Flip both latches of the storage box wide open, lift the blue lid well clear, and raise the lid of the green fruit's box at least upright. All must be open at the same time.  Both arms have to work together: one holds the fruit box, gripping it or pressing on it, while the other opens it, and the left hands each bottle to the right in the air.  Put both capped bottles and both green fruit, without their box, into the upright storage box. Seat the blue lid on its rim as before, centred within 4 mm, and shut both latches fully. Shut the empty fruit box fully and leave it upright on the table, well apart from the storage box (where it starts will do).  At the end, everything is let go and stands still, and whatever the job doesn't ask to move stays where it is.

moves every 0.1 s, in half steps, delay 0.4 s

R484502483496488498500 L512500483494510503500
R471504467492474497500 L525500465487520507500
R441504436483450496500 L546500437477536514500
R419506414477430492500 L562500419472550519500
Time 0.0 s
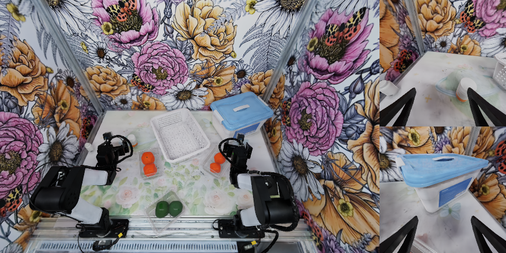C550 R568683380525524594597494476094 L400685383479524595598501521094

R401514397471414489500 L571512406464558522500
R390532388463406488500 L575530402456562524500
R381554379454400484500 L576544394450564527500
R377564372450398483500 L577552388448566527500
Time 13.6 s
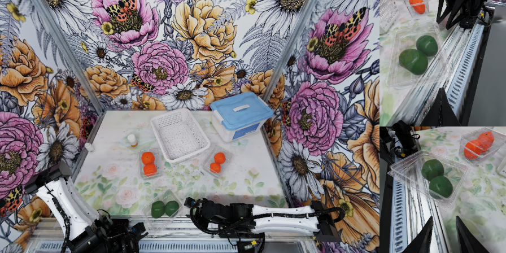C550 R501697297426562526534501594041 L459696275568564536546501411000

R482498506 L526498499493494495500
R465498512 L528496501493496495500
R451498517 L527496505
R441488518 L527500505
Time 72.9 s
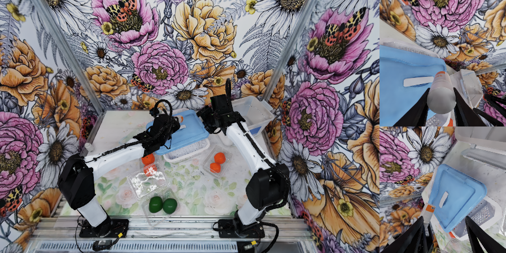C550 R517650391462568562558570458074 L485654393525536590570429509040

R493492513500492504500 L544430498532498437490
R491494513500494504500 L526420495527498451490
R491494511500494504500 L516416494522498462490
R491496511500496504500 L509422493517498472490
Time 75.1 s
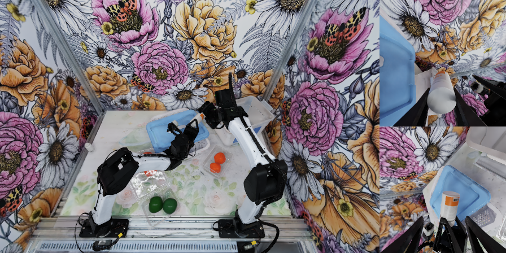C550 R518647395456567560561571465074 L509656393532495595523404487040

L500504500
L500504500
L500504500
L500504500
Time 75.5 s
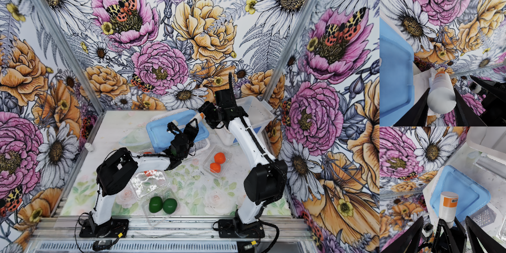C550 R518647395456567560561571465074 L508655393532494595523404487040

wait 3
R493518511
R484534522
R486534521
R484548524
R482552520
R482554518
R483548512494502499500
R483544508494502499500
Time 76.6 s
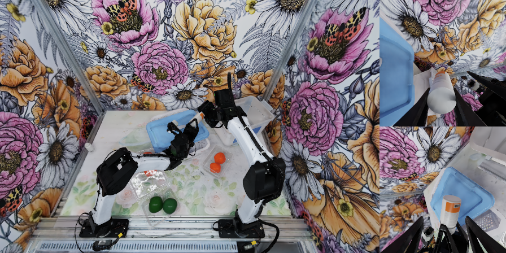C550 R517648398456565562561572467074 L508655393532495595523404487040

R484538506
R484540506
R486544505494502501500
R486546505492502501500
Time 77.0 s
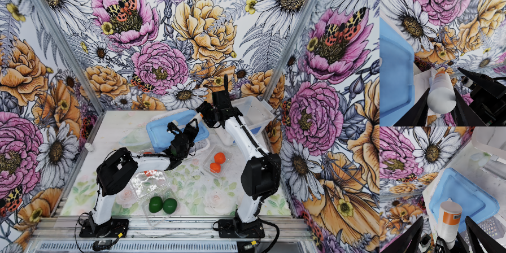C550 R516652401456565562561572467074 L508655393532495595523404487040

R484546506492502501500
R486540503492500501500
R488534499492500499500
R489530495494500499500
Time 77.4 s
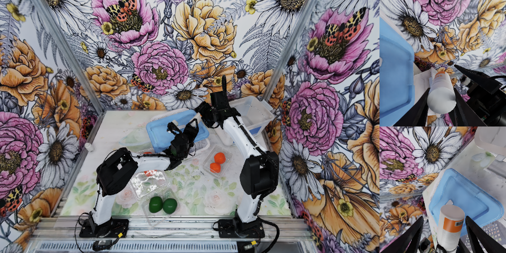C550 R514654403456565562561573468074 L508655393532495595523404487040

R489526495494500501500
R491524493
R491526493494502501460
R493524493494502499460
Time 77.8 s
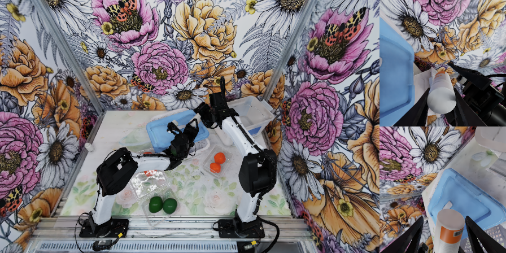C550 R514656404456565562561572467074 L508655393532495595523404487040

R495516494496502500476
R494508497498498500489
R494506497498498500489
R494504497498498500489
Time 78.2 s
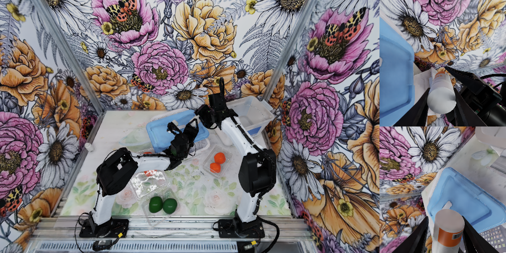C550 R514658404457566562561572465044 L508655394531495595523404487040

R494506497
R496506496
R496506496
R496506496
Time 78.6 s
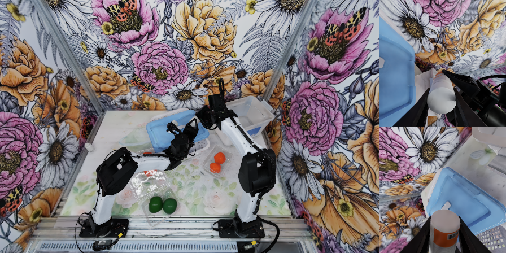C550 R513659404457566562560572465044 L508655394531495595523404488040

R498504496
R498504496
R498504496
R498504496
R498504496
R498504496
R498504496
R498504496
R498504496
R498504498
R498504498 L502498500500502500522
R498502498 L504498500500502500522
R500502498 L502498500500500498515
R508496501 L500494500
R508496501 L500494500
R506496501 L500494500
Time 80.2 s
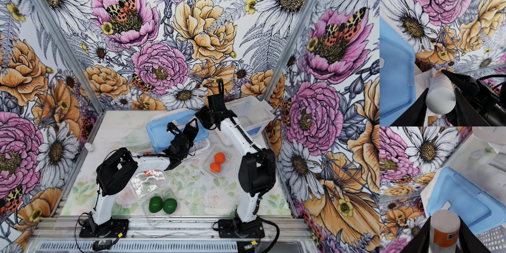C550 R512660403457567561561571465044 L508656394531495595524404487053

R506496501 L492496477
R506496501 L483498453
R506496501 L471500433499496508500
R509490507 L461502428498492520500
R509488511504504500490 L451504457497484547500
R511488513506506499490 L444508482497476569500
R507488511506506499490 L436522500493472589500
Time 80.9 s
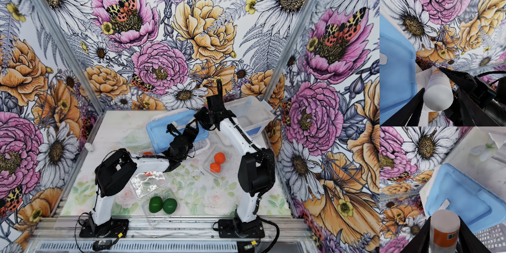C550 R512661402456568559561570465044 L508656389534495594524404487060

R507488511506504499490 L428544507486470606500
R505488510504504500490 L419556510481472614500
R503488508 L408554509480476617500
R519472512503510494490 L391552511476478617500
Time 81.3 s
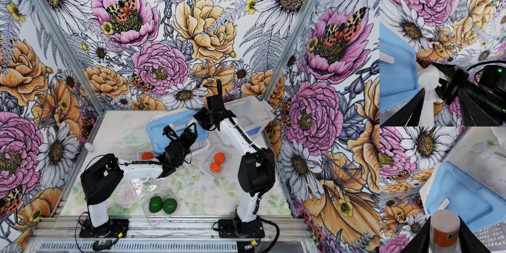C550 R511661402455568558561571465044 L504650381533498594538409484060

R538456518505518485490 L377550512474480617500
R587448529501528474490 L364554512469484616500
R632458535496536464490 L358558506463488616500
R669488537490538459490 L348562503459494615500
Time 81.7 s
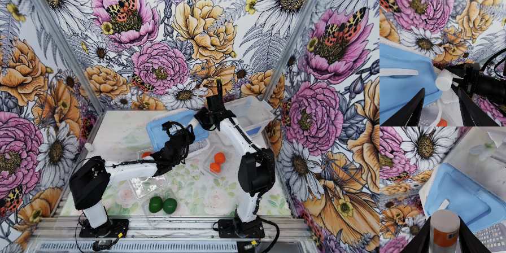C550 R512660403457568560562570464044 L495653381522517596580440492060

R682514534483536455490 L341560500455498613500
R680536528478532456490 L333562497448506608500
R674540527476528458490 L330562493444510604500
R667550525475530454490 L326564489438518599500
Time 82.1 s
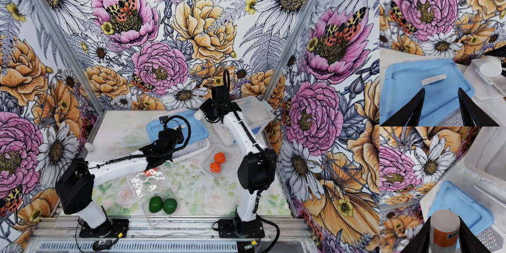C550 R524649410472567569563567460044 L480656383508532594598478499060

R663556522473534448490 L324566486433522595500
R610584513466526457490 L318566484426528588500
R563606506461516470490 L315564480422534582500
R524628498456508482490 L313562479419540572500
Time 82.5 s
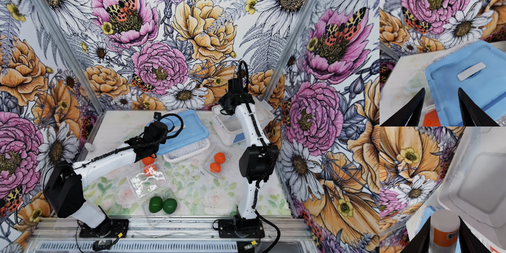C550 R557651420503574568565550442044 L454663386488553584595529495060

R504636496457502492490 L315566476414546565500
R494634501463500496490 L321572476411550555500
R488632501470500497490 L327582475406554550500
R486622503478500498490 L330588471403558538500
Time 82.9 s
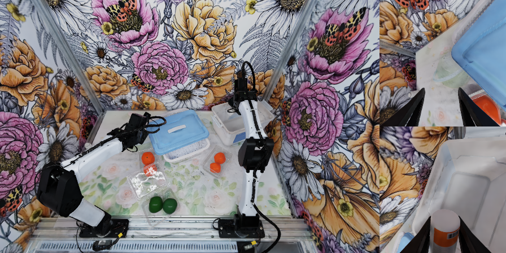C550 R572665425523580555564530429043 L424669387474569567577557471060

R484614506482500500490 L330586467400560528500
R483608508486500499490 L332580465401564514500
R483610508488500499490 L337578460400566504500
R484596504488500499490 L366572451409562495500
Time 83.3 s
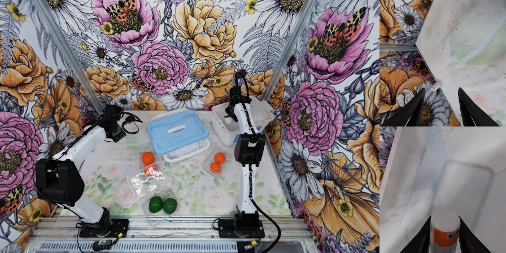C550 R572686427524587542564518425043 L395675388467583546555556438060

R484578500490500499490 L396568444414558488500
R486554499492500501490 L441560438428546485500
R488540497 L468552439440534486500
R487530493 L494546436452520487500
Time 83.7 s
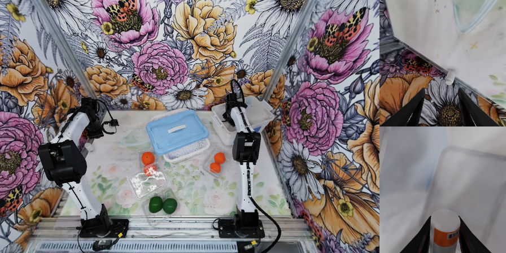C550 R571699429524589538564515425043 L368680392468591525535536414060

R489524491494500501490 L504540441461512490500
R489524487492500501490 L507538447467504491500
R488524485492500501490 L503536453471500493500
R488526485490500501490 L502536458473498495500
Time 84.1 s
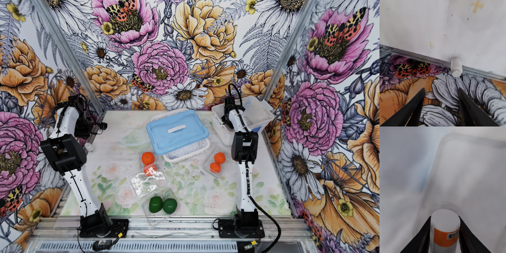C550 R571705430524589538564514425043 L355684391474596510515515402060

R488526483490500501490 L500536460475498494500
R488522485492500501490 L500534464477498494500
R490516485492500501490 L499522470484498498500
R495510488494500499490 L500508478490498499500
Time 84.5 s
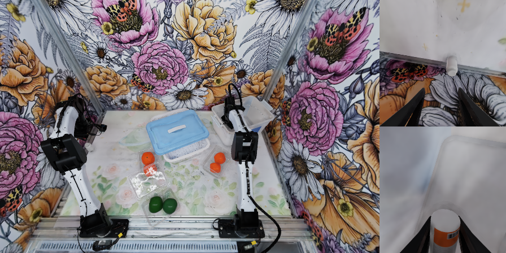C550 R571705431524589538564515425043 L355684389475597508512511401060

R499504494 L501500486
L501500492
L499500494
R504498502
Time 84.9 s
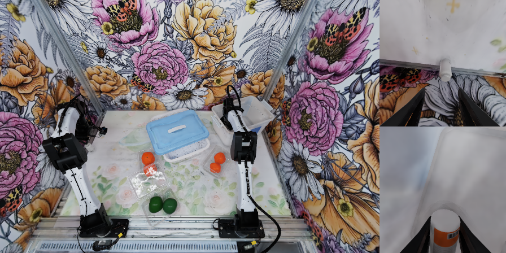C550 R569708429524590535564513425043 L356689386478598499513502401060

R502496502
R502494502 L500494502
R502494504 L498492502
R502494504 L498492504
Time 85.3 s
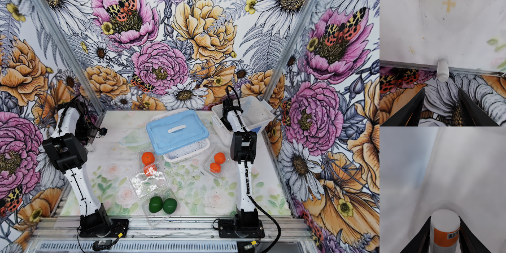C550 R569709428524591534564512424043 L356689385478598497513500401060

R500494504 L498492504
R500496504 L498492502
R500496502 L500492502
L500494502
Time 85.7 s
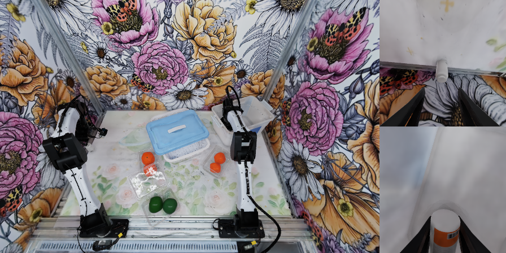C550 R569709428524591534564511424043 L356690384478597497513499401060

L498494502
R500500500500500502516 L492516501
R500500500500500502516 L486536497
R500500500500500500513 L483550496
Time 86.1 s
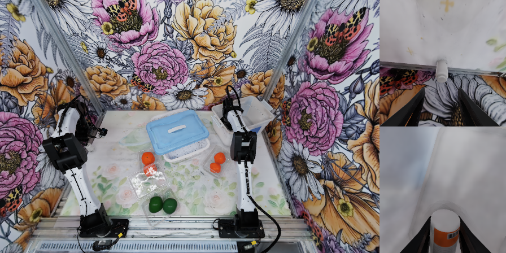C550 R569708429524591534564512424043 L356690384478597497513499401060

L482550502
L483544510
L485540514506500503500
R502470496502500500500 L489536511
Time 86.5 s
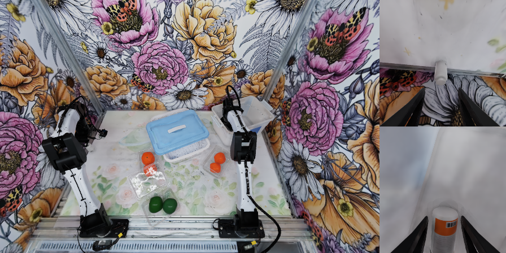C550 R569708429524591534564512424058 L355693383478598496514499401060

R503440492506500499500 L491532509
R505412487508500499500 L490528505
R505410489508500501500 L494524503
R507386489512500501500 L496520500
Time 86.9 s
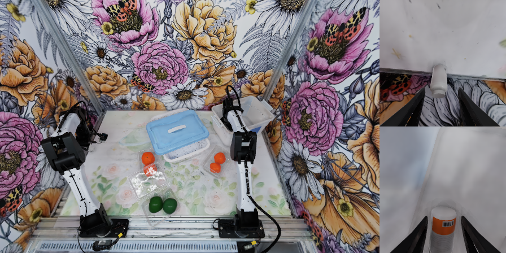C550 R569708428524591534564511424059 L353700383478597496514499401060

R509376487514500501500 L498516500
R508366483514500499500 L500516500
R507386487514500499500 L500514498
R509384485516500498500 L500514498
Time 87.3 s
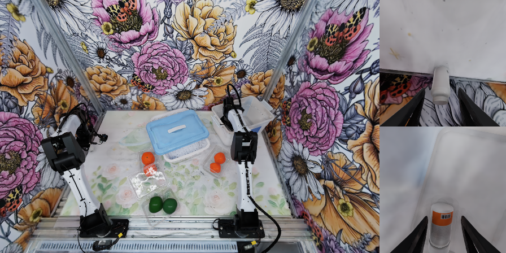C550 R569704427524591534564511424059 L352702383477597498515501401060

R512386479514500499500 L500514498
R514384475514500499500 L500512498
R512398479512500497500 L500512498
R512404483516500496500 L500510498498500498462
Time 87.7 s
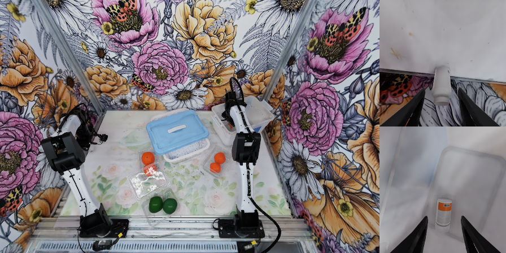C550 R569691426524589539564515425059 L352703384477597498515502401060

R515412484516500496500 L500508498498500498462
R514418482516500496500 L502508500498500498479
R515424486516500496500 L502508500498500498492
R513434489514500497500 L502508500498500498492
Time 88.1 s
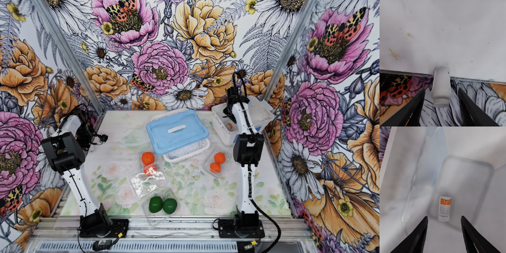C550 R569680424524587543564519425059 L352703384477597498514502401044

R513442493514500497500 L502508500498500498492
R513448493514500497500 L502506500
R513448493514500497500 L502506500
R514442495514500497500 L502506498
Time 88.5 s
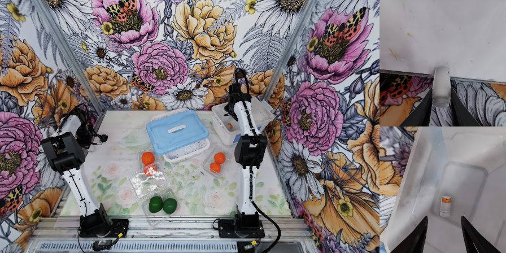C550 R570673423525585546564522426059 L352703384477597498514502401031

R514440497516500496500 L502506498
R514446497514500497500 L502506498
R514448497514500497500 L502506498
R514454497512500497500 L500506498
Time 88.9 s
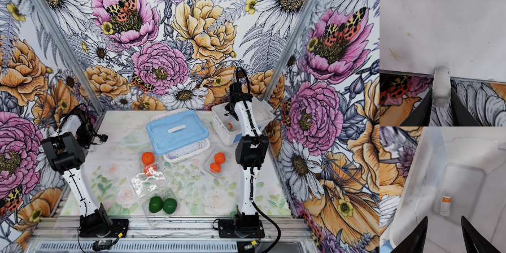C550 R570671422525584548564523427059 L352703384477597498514501401031

R514458495510500497500 L500506498
R514462495508500497500 L500506498
R512462495508500497500 L500506498
R512464495508500497500 L500506498
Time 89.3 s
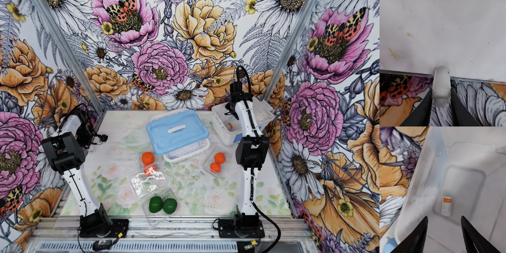C550 R570669422525583550564524427059 L352703384477597498514501401031

R508474497506500499500 L500506498
R502488500 L500506498
R498504502 L500504498
R498512502 L500504498
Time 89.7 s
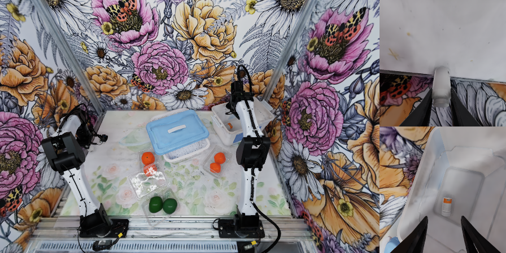C550 R571666422526582551564525428059 L352703384477597498514501401031

R498512502 L500506498
R498512502 L500506498
R498510502 L500504498
R498510502 L500504498
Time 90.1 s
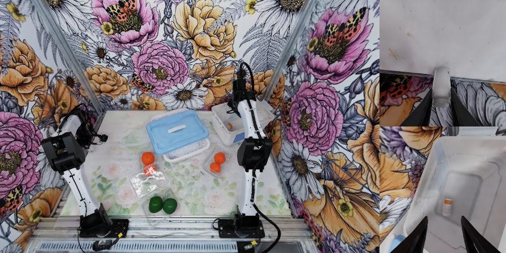C550 R572662421526580554564527428059 L352703384477597498514501401031

R498510502 L500506498
R498510502 L500504498
R498510502 L500504498
R494508501498498500506 L500486498
R492506499500498502506 L500466498
R483502496500496504500 L508438499502498500490
R477496490503494506500 L516414498506496499490
R466478485507492509500 L564392502528478501490
R458460480511490513500 L610378511551462503490
R443438476516488517500 L652366517570448499490
R433424475520486518500 L671348541588442497490
